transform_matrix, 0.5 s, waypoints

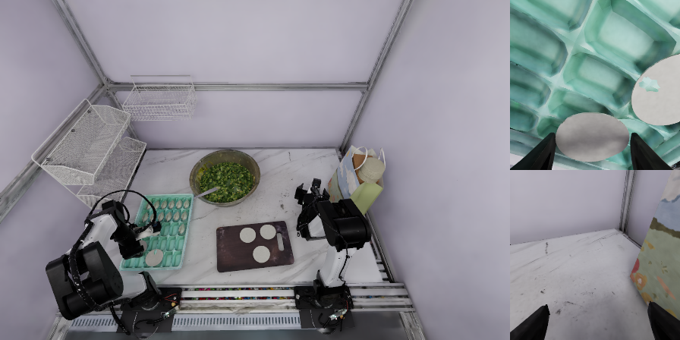R 412 -328 83, 92 -33 -19, -33 -94 2, 93. L 171 398 38, 0 2 -100, -86 -51 -1, 65. Camera -131 -60 876, 64 -1 -77, -1 -100 0
right matrix: 0.189 -0.331 0.924 0.412 -0.041 -0.943 -0.329 -0.328 0.981 0.024 -0.192 0.083; gripper: 0.093
left matrix: 0.510 -0.860 0.002 0.171 -0.860 -0.510 0.016 0.398 -0.013 -0.010 -1.000 0.038; gripper: 0.065

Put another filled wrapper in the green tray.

right matrix: 0.188 -0.332 0.924 0.412 -0.041 -0.943 -0.330 -0.328 0.981 0.024 -0.191 0.083
left matrix: 0.504 -0.864 -0.008 0.170 -0.864 -0.504 0.003 0.398 -0.007 0.005 -1.000 0.031; gripper: 0.080
